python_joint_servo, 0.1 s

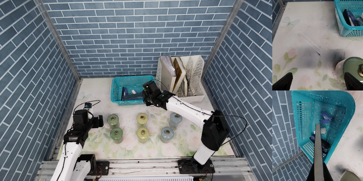R joints 40 98 81 -28 15 107, 390 -25 196, 68 26 -69, -67 -19 -72, 9. L joints 0 41 32 -30 1 -1, 259 305 149, 75 0 -66, 0 -100 1, 89. Camera -125 29 883, 63 1 -78, -1 -100 -2
right.servo_j([0.703, 1.712, 1.420, -0.482, 0.262, 1.863])
right.gripper.move(0.009)
left.servo_j([0.005, 0.723, 0.550, -0.530, 0.013, -0.011])
left.gripper.move(0.089)

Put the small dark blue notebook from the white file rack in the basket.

right.servo_j([0.683, 1.784, 1.496, -0.337, 0.234, 1.891])
right.gripper.move(0.000)
left.gripper.move(0.090)
